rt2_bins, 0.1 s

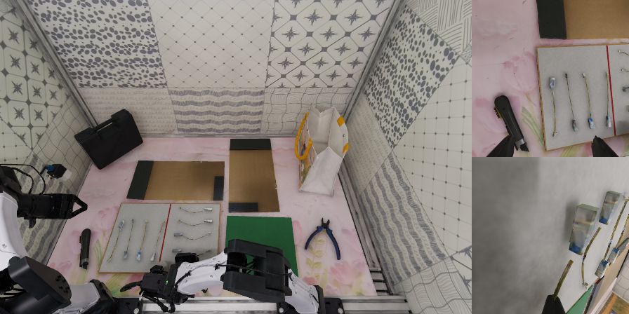R 155 66 28, 71 -2 -71, 71 9 70, 1. L 236 400 229, 42 -25 -87, -11 -97 22, 63. Camera -116 -79 896, 63 0 -77, 0 -100 0

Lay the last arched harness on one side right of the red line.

0 128 128 126 127 128 128 255 128 128 128 128 128 128 87
